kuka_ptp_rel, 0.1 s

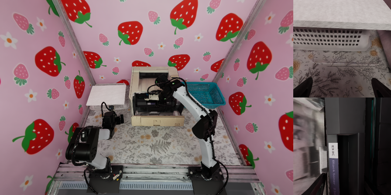R joints 34 124 128 -73 -9 -57, 394 -7 207, 22 34 -91, 97 1 24, 59. L joints -2 89 23 33 -4 -4, 372 304 62, 84 5 -53, 7 -100 3, 95. Camera -127 55 888, 64 1 -77, 1 -100 0

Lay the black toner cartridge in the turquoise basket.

R: PTP_REL {A1 0.00, A2 0.00, A3 -0.02, A4 0.10, A5 0.01, A6 0.00}
R: GRIP(43.6)
